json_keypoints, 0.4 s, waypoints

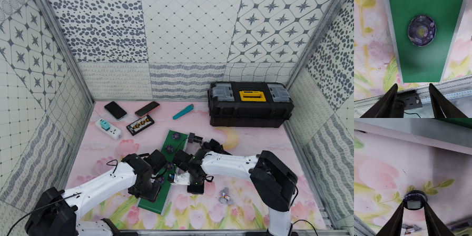R 204 -22 25, 0 -1 -100, 99 -13 0, 37. L 155 176 85, 0 1 -100, -35 -94 -1, 58. Camera -111 59 887, 64 0 -77, 0 -100 0
{"right": {"points": [204.1, -21.2, 145.5, 176.1, -18.7, 25.4, 232.2, -26.1, 25.5]}, "left": {"points": [154.9, 175.4, 205.2, 141.2, 139.5, 84.9, 168.4, 213.1, 85.5]}}

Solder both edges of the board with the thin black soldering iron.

{"right": {"points": [203.5, -21.6, 161.2, 175.2, -18.5, 41.1, 232.2, -26.3, 41.3]}, "left": {"points": [154.7, 175.5, 205.2, 141.1, 140.2, 84.9, 168.0, 212.9, 85.5]}}
